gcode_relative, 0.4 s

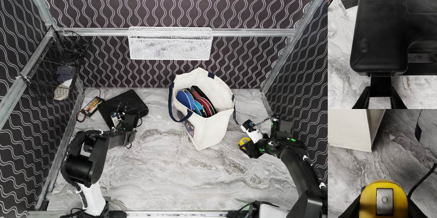R 289 -318 118, 49 24 -84, 51 -86 5, 57. L 407 281 39, 58 40 -71, 55 -83 -1, 31. Camera -119 61 888, 62 -1 -78, 0 -100 1

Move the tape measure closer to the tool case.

T1 G91 G1 X-26.7 Y78.6 Z2.2 A-2.2 B1.3 C23.4 S40.3
T2 G91 G1 X-24.9 Y-5.1 Z-9.9 A11.4 B-15.8 C-0.9 S20.5
